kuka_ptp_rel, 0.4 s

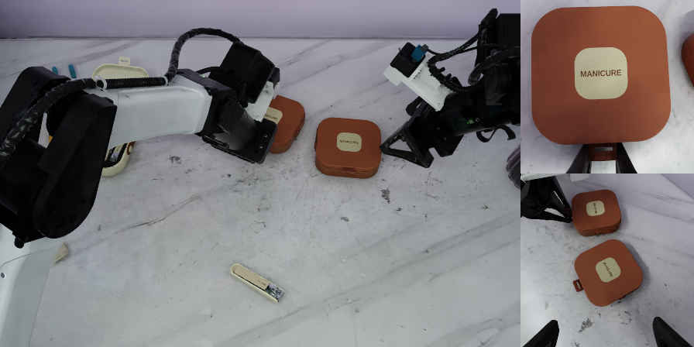R joints 0 104 72 -31 -36 -47, 416 -203 113, 35 58 -73, 83 -55 -4, 85. L joints -32 130 94 -26 -4 -5, 457 22 24, 43 -21 -88, -45 -89 0, 20. Camera -119 -3 724, 59 1 -80, 1 -100 -1

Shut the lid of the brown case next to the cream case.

R: GRIP(84.0)
L: PTP_REL {A1 -2.68, A2 -4.71, A3 -7.56, A4 1.96, A5 -4.26, A6 -7.98}
L: GRIP(10.0)
